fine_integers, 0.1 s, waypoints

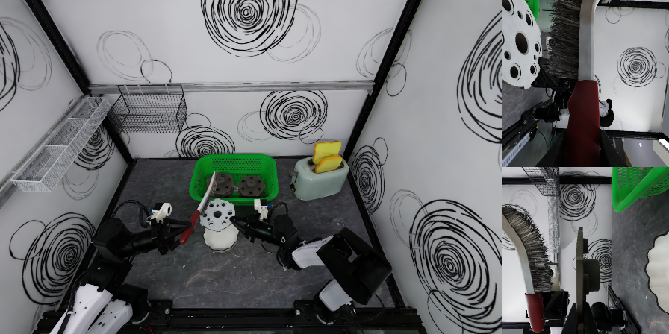R 241 -1 183, 36 93 1, -1 2 -100, 6. L 161 121 277, 33 -94 -2, 4 -1 100, 31. Camera -148 -69 882, 67 1 -74, 0 -100 -1
24137,-64,18306,-15371,3012,-2813,580,16102,12098,27697,15723,2949,2297,3119

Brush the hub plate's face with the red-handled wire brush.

24108,-40,18221,-15439,3075,-2768,0,16147,12145,27755,15690,2916,2314,0
